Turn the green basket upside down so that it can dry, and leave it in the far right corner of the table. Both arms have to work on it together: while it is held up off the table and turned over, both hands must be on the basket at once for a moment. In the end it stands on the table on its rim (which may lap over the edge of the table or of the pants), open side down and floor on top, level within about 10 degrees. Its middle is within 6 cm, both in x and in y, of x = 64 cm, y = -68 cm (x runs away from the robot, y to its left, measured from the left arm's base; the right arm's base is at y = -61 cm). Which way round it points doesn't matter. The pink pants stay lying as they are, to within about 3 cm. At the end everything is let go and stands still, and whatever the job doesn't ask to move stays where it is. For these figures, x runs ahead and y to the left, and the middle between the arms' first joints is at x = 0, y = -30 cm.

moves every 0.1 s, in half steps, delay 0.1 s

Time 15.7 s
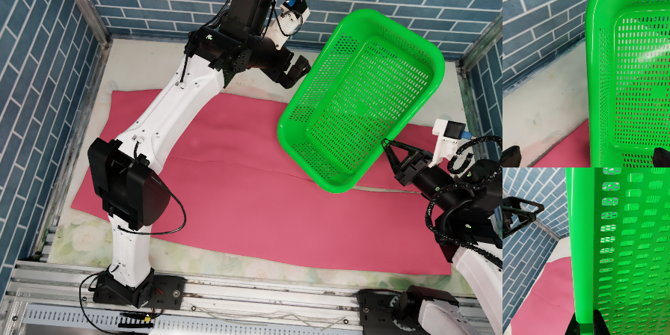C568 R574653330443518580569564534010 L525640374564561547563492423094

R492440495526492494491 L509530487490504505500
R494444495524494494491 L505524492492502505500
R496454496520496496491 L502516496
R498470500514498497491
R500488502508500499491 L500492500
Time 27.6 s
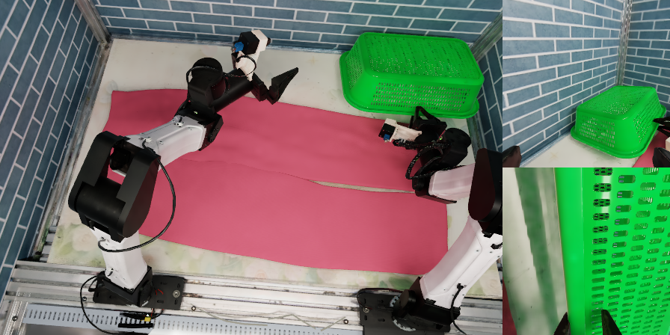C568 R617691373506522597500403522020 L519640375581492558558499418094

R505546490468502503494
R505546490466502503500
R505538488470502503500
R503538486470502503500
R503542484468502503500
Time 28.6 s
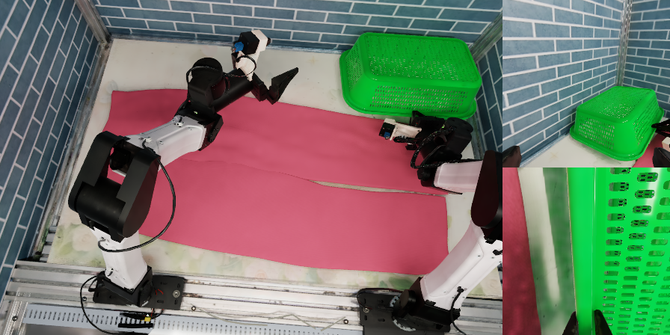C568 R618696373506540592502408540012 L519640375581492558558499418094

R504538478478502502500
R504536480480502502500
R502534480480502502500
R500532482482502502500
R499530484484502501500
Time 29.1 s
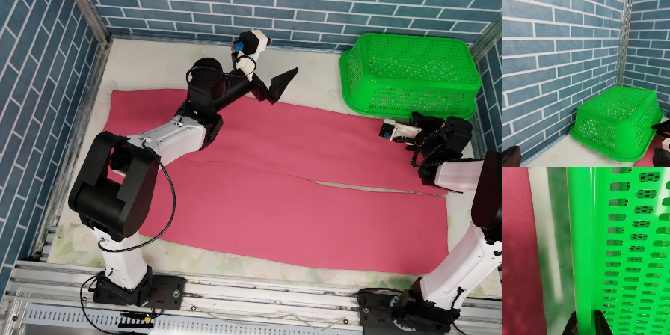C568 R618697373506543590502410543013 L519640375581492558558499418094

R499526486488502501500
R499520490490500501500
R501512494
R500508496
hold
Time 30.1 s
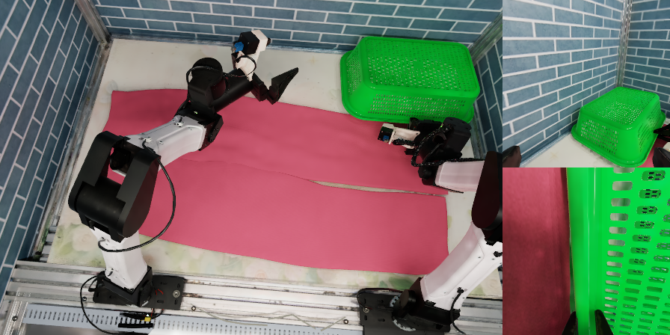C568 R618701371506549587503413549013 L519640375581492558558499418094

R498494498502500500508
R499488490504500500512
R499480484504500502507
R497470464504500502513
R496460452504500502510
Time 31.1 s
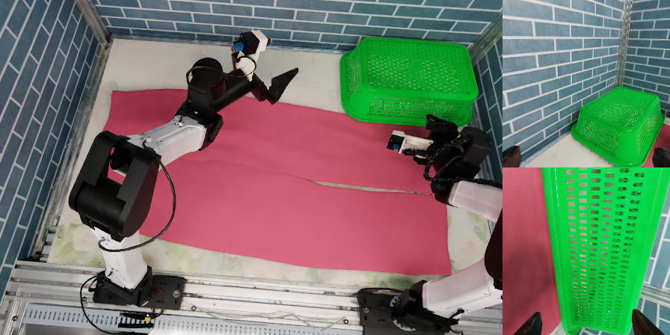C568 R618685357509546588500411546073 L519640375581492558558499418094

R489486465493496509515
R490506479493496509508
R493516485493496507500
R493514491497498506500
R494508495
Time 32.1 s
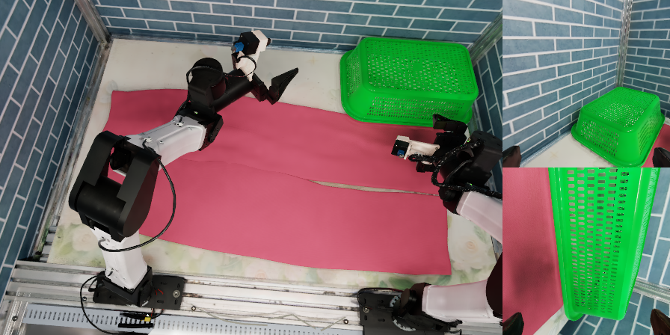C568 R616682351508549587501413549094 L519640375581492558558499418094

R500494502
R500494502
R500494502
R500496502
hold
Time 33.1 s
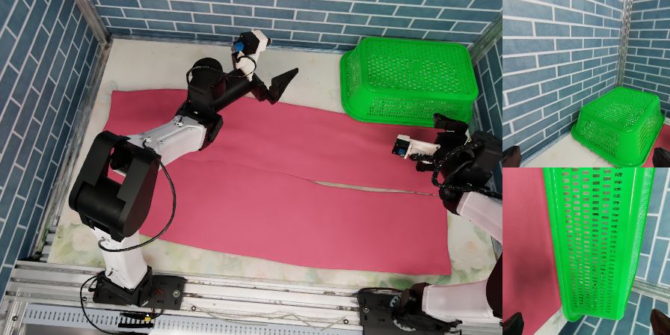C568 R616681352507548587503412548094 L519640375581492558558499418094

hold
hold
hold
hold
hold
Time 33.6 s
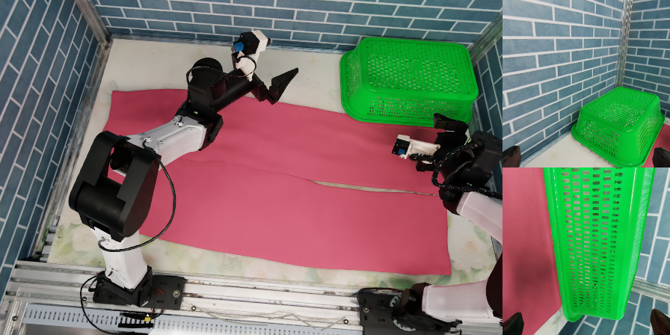C568 R616681352507548587503412548094 L519640375581492558558499418094

hold
hold
hold
hold
hold
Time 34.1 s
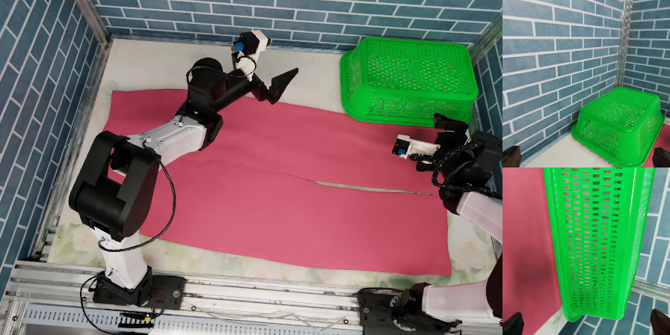C568 R616681352507548587503412548094 L519640375581492558558499418094

done
